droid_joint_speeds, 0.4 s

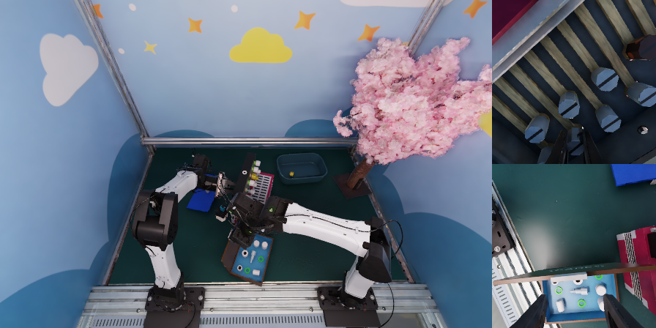R joints 67 100 91 -55 -2 2, 167 84 181, 15 39 -91, 90 -43 -4, 56. L joints -9 108 75 -37 81 -72, 343 79 198, -11 -98 -15, 77 -17 61, 15. Camera -131 65 903, 65 -1 -76, -1 -100 1

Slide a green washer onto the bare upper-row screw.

[0.01, -0.12, -0.40, 0.00, 0.15, 0.62, 0.41, 0.00, 0.00, 0.00, 0.00, 0.00, 0.00, 0.91]
